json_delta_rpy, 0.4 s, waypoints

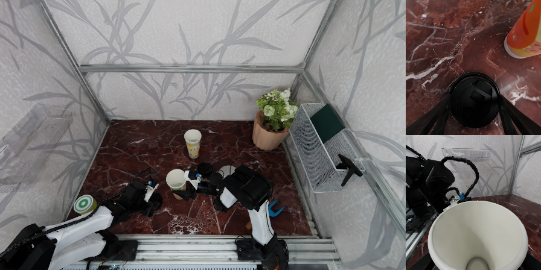R 243 47 124, 18 98 -1, 98 -18 -1, 79. L 201 178 23, 47 -29 -83, -52 -85 0, 73. Camera -121 -62 894, 64 0 -77, 0 -100 0

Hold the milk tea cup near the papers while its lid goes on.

{"right": {"position": {"x": 5.2, "y": 6.2, "z": 22.1}, "rotation": {"roll": -0.1, "pitch": 0.2, "yaw": 0.0}, "grip": 0.83}, "left": {"position": {"x": 5.9, "y": 7.0, "z": 35.3}, "rotation": {"roll": -0.3, "pitch": -0.1, "yaw": -1.9}, "grip": 0.76}}
